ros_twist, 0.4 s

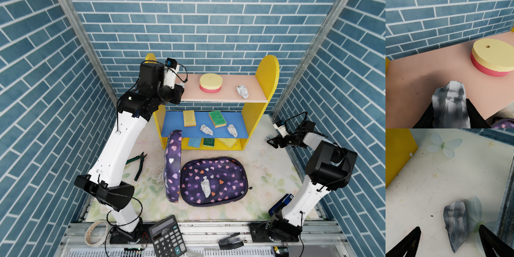R 468 -455 61, 59 31 -75, 45 -89 -2, 83. L 457 115 436, 84 -37 -40, -41 -91 0, 42. Camera -57 61 798, 64 -1 -77, -1 -100 1

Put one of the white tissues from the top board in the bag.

right_twist: {linear: {x: 0.001, y: -0.001, z: -0.001}, angular: {x: 0.00, y: 0.00, z: 0.00}}
right_gripper: {position: 0.085}
left_twist: {linear: {x: -0.010, y: 0.003, z: 0.026}, angular: {x: 0.00, y: 0.00, z: 0.00}}
left_gripper: {position: 0.036}
